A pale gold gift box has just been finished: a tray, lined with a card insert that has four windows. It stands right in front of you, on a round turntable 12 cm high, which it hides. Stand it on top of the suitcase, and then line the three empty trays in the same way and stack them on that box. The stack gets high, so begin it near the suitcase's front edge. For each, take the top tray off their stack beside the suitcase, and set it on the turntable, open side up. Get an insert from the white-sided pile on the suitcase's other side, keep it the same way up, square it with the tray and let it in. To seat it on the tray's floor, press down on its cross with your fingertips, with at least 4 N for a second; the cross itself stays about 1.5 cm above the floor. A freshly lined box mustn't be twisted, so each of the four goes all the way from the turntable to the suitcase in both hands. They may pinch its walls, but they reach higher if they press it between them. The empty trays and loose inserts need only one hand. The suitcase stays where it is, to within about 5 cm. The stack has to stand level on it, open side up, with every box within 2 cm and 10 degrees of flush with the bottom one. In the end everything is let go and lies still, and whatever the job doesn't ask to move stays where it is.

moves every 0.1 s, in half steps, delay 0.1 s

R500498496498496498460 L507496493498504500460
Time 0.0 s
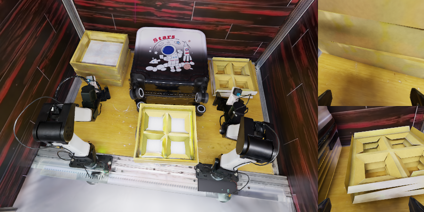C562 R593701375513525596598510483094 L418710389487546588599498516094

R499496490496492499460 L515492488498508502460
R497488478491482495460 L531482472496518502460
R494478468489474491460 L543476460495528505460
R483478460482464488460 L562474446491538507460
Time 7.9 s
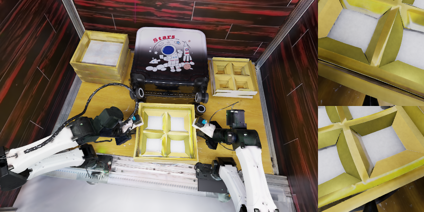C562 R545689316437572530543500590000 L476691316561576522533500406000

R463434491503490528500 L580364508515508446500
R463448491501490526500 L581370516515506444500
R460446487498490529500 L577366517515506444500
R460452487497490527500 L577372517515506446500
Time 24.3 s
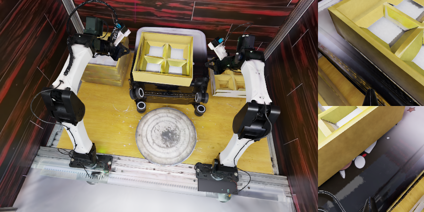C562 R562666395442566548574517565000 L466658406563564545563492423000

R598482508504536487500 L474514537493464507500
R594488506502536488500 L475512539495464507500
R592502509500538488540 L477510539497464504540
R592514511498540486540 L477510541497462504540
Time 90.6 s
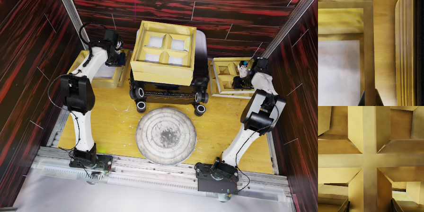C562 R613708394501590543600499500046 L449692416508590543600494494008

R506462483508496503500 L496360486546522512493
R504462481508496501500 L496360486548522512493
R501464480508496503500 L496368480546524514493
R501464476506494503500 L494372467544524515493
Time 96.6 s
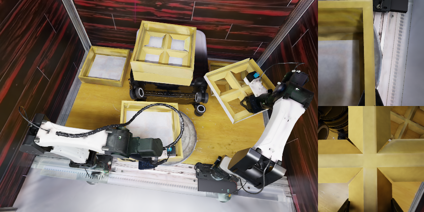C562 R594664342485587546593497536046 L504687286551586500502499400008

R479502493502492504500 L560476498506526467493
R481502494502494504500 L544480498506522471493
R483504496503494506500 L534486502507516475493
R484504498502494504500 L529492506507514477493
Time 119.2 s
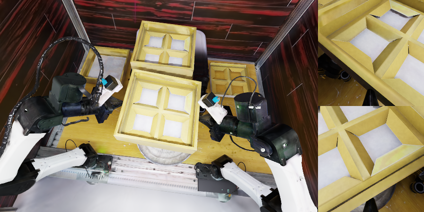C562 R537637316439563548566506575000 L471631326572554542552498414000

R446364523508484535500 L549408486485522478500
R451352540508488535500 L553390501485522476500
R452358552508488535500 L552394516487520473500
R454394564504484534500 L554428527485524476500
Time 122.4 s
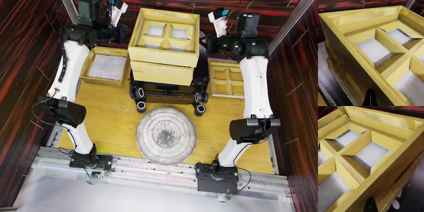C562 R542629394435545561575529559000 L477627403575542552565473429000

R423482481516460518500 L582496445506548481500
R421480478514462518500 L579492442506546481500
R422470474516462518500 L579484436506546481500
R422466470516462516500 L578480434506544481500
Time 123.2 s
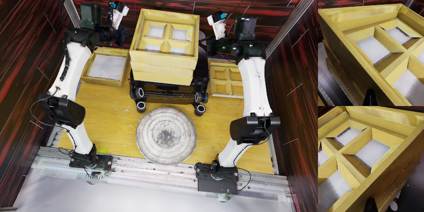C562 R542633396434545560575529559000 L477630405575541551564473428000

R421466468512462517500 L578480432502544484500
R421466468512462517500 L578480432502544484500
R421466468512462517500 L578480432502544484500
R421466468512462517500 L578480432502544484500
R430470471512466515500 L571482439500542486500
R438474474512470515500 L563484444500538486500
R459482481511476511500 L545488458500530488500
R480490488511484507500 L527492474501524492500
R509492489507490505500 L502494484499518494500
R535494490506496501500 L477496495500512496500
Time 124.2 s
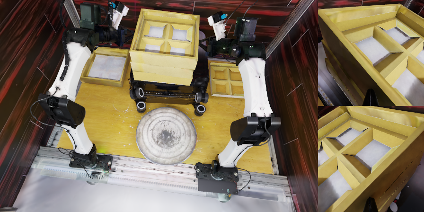C562 R542634395432543560573530562000 L477630404577540549562472426000

R558504495504504498500 L459506507498502500500
R574516499501510494500 L446520517497496504500
R562518498499510494500 L452528520495494507500
R555530501499510490500 L463544527493490509500
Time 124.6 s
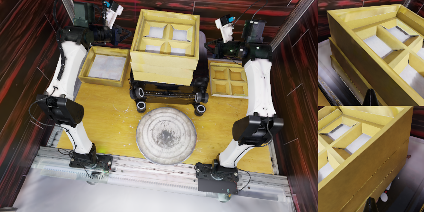C562 R553637395436546562576530557000 L470630405576541550563472428000

R553538505499512488500 L470556534492488513500
R560550511496516486500 L469570542490482515500
R552536512499516488500 L469568540490482513500
R554536515500518486500 L465576545488480516500
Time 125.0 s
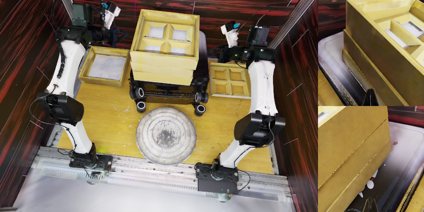C562 R561646396441552562580531551000 L467636409571546553568473432000

R559538517500520484500 L462580551490478517500
R569548520500522482500 L459586556490474517500
R559534519502518484500 L464576549492478515500
R561534519502518484540 L464574551492476515540
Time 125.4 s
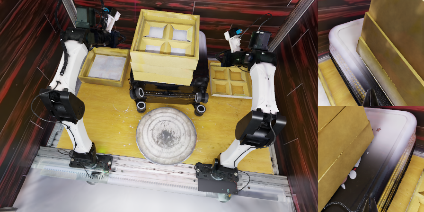C562 R569655396449558563586530542000 L463646414563554556576474440000

R563540520502518482540 L463572555494474517540
R571554521498522480540 L459582558492472517537
R561546521500518482540 L464574549494476515513
R561548523498518482538 L466578549492476515507
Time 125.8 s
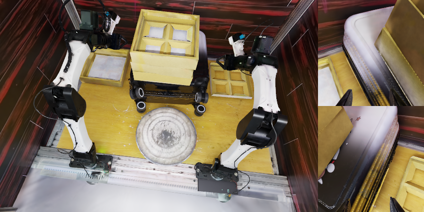C562 R577661396458564565591525533068 L459655420553561559583478449052

R565558522498518482519 L466578551494474515500
R573572523494522483500 L465582555494472517500
R563566520494518485500 L469574544494476513500
R563566522494518483500 L473576544494476515500
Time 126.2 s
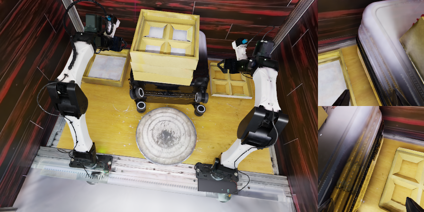C562 R585670397467569565595521525086 L455665426542566562589482459052

R563568520496518482500 L475580543494474515500
R571576519494520481500 L476588547494472517500
R563566518494518485500 L481578539494476513500
R565566518494518483500 L484582536494478513500
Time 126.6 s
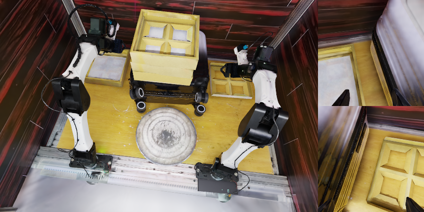C562 R592679397477574563597517516086 L452675431531571563594487469052

R566568514494518483500 L483584538496476515500
R572578511494518481500 L481590541496474517500
R562568512494516483500 L484582534496478515500
R560564513494516483500 L486578530496478513500
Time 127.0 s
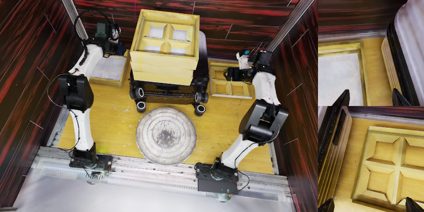C562 R600689396486578560599512508086 L450686436520575563597492479052

R554554513496514484500 L483568526498478512500
R554552511498514484500 L485560526498480512500
R551552508496512486500 L487556524499482510500
R543546509497510488500 L489548522499484508500
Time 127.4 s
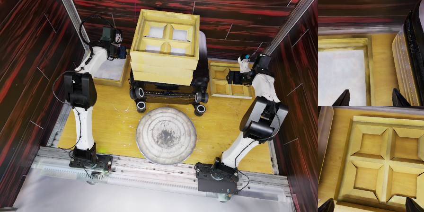C562 R606696396493581558600507503086 L449695438512578562599496486052

R537536509499508490500 L491532521503486508500
R532532510499508490500 L492522519503488508500
R529530508499508490500 L494518519505490505500
R527530509499508492500 L494518519503490506500
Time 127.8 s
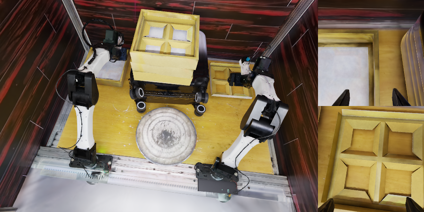C562 R609699396496582557600504500086 L448699439508579561600498490052

R527532507499506492500 L494522517503492506500
R529532506499508492500 L494524517503492506500
R527530507499506492500 L496524515501492506500
R523526507499506494500 L498518512502492504500
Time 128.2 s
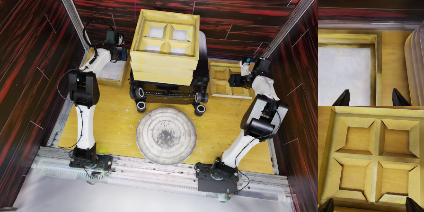C562 R611701395499582557600503498086 L448701440505579561600499492052

R519522508499504494500 L497514510502494504500
R517518508499504494500 L497510508502496504500
R515518508500504496500 L497510508502496504500
R515518508 L497510508
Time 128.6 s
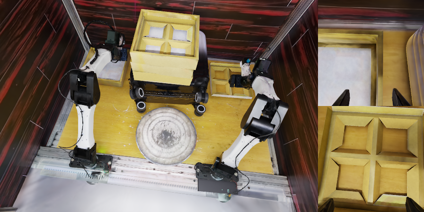C562 R611701396499582557600502498086 L448701441504579562600500493052

R515516508 L499510506
R513514506 L499508504
R509506505 L500504502
R504500503
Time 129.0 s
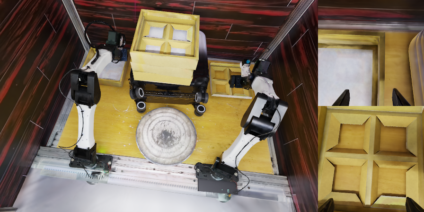C562 R613704396501583556600501497086 L447702442502578563600501495052

hold
hold
hold
hold
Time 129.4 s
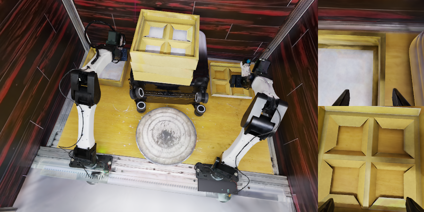C562 R613703397502582557600500496086 L447702442502578563600501495052

R498514502496502500500 L505512493498502500500
R497526506494502501500 L508524487496504500500
R496554515490506499500 L515544478492506501500
R493570523486508500500 L520560469488508501500
R495556523490508499500 L519546473490508499500
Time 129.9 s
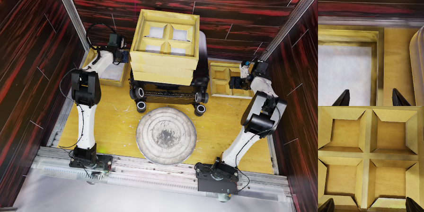C562 R614712396503586551600500494086 L449707440503580560600502494052

R489552528492506499500 L517546478494508499500
R494538533496506497500 L514548484496506499500
R496530535500506496500 L510546485496506499500
R495530527500506498500 L509540491
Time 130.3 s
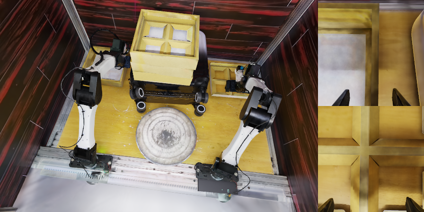C562 R613723398504589545600500491086 L451715437503582557600502492052

R492526517 L505534495
R494520515500502500500 L505532495
R491520509 L503530496
R486522502496500500500 L503524494
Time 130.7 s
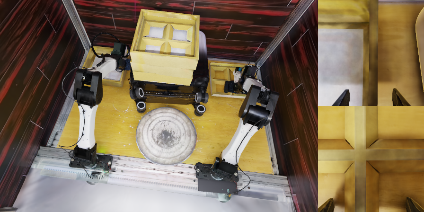C562 R614727399506589544599499489086 L451719437503581558600502492052

R486522498494500501500 L503518494
R483528494492500503500 L503516494
R483530492490500503500 L503516494
R480534488490500503500 L503516492
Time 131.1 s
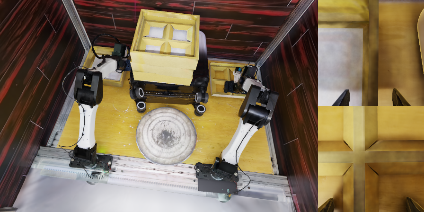C562 R614727400506589545599499489086 L451719437503581559600502492052

R480538484487498506500 L503514490496504500500
R480538482487498506500 L503514490494504501500
R480538482486498504500 L503512490496504500500
R480538482486498504500 L503512490496504499500
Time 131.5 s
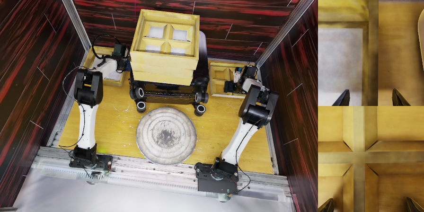C562 R614727400506589545599499489086 L451720437503581558600502492052

R480538482486498504500 L503510492
R480538482486498504500 L503504494
R480538482486498504495 L502500498498502500460
R480538482486498504495 L500500498498502500460
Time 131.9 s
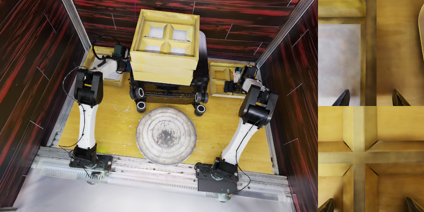C562 R614727400506589545599499489085 L451721436504582557600501490034

R480538482486498504494 L500500498498500500467
R484538482486500504494 L500500498498500500488
R484538482486500504494 L500500498498498500493
R483538480486500504494 L498500498498498500493
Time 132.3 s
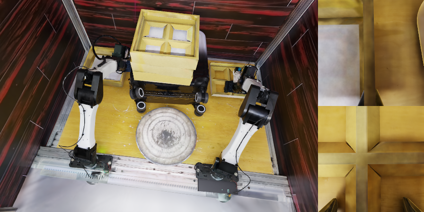C562 R614727400505589546599500489077 L452721436505582557599502490008

R483538480486500504494 L498500498498498500493
R485538480486500504494
R485538478486500504494
R487538477484500504494
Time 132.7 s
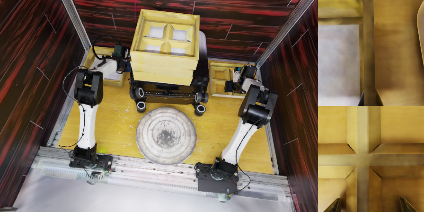C562 R613727401505589546599500490068 L452721436505582557599502490007

R487538477484500504494
R487538475484500504494
R487538475484500504494
R487538475484500504494
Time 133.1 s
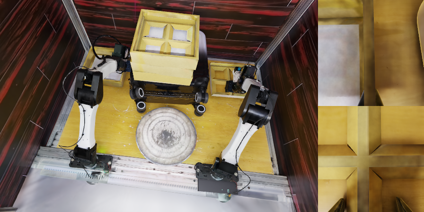C562 R613727401505588547599500490060 L452721436505582557599502490008

R487538473484500504494
R487538473484500504494
R487538473484500504494
R487538473484500504494
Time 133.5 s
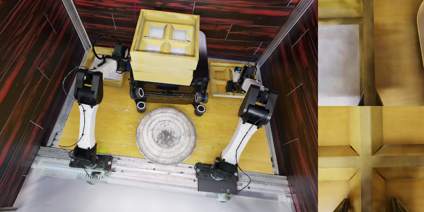C562 R613727401505588547599500490052 L452721436505582557599502490008

R486538471482500504494
R486538471482500504494
R489536473484500502494
R489536473484500502494
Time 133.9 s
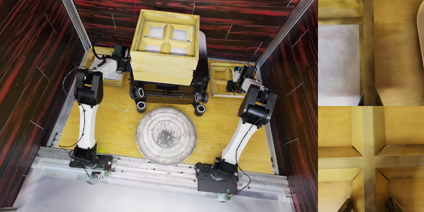C562 R613727401505588547599500490046 L452721436505582557599502490008

R489536473484500502495
R489536473484500502495
R489536473484500502507
R489536473484502502500
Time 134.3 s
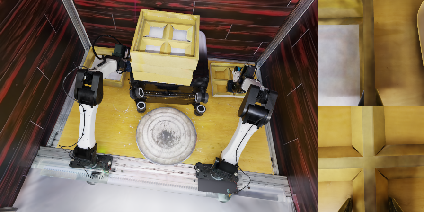C562 R613727401505588547599500490045 L452721436505582557599502490008

R489536473484502502500
R489536473484502502500
R489536473484500502500
R489536473484500502500
R489536473484502502500
R489536473484502502500
R491524475486500502500 L500490498
R491512477488500501500 L500478496
R494484483492500501500 L498448480
R496456486496500500500 L496418464498504500493
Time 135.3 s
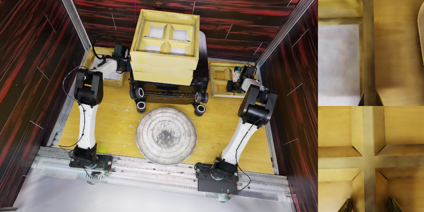C562 R613727401505588547599500490045 L451721436504582556600502491008

R498434482 L493384432498508502493
R499410480500498500500 L491356410502512502493
R499412488 L496370436508512501493
R500406498512496497500 L498376452514514502493
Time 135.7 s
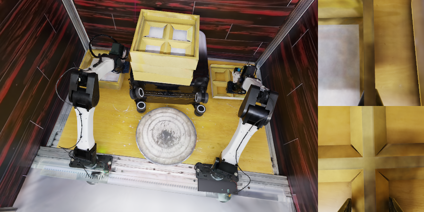C562 R612726397503592540599501489046 L450710424505586550600500490008

R506402503516494496500 L500398456514516502493
R508400501518492496500 L498412436509516505493
R508406503518494496500 L499416448509516505493
R506408501518494498500 L502402451515516504493
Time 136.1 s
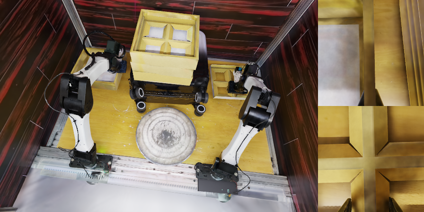C562 R612721395504592540600500490046 L449701416506586550599500488008

R502410498518492500500 L499398448515518504493
R501410492516492500500 L498398434513518504493
R501414496516492500500 L497410448515518504493
R500414496518492500500 L499412446515518504493
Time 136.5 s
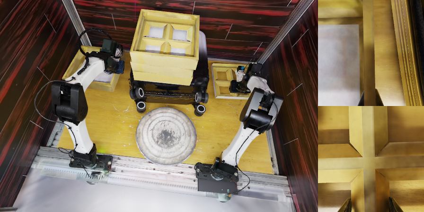C562 R613716392503591540600500492046 L448691407507586551599500485008

R497414494518492500500 L498418440513518504493
R497412490518490500500 L497414428513518504493
R500414496518492500500 L499422442513518504493
R499414494518492500500 L498420440515518504493
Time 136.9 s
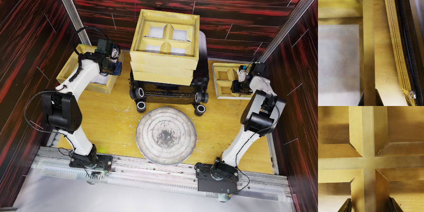C562 R613712390502591541600501493046 L447682398509585552598501481008

R497416492516492500500 L498422436513518504493
R497414488516490500500 L496422424513520504493
R497418492518492500500 L498430438513518504493
R497418492518492500500 L498430434513518504493
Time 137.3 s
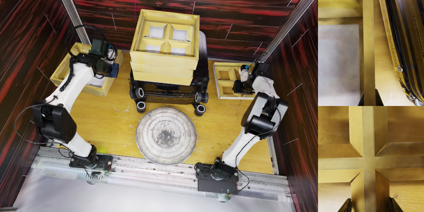C562 R613708387500591542600502495046 L447674389511584553597501477008

R497418488518492500500 L499436430513520504493
R494416487518490500500 L500434419511520505493
R495420491518492500500 L499440432513518504493
R495418491518492500500 L501440431513518504493
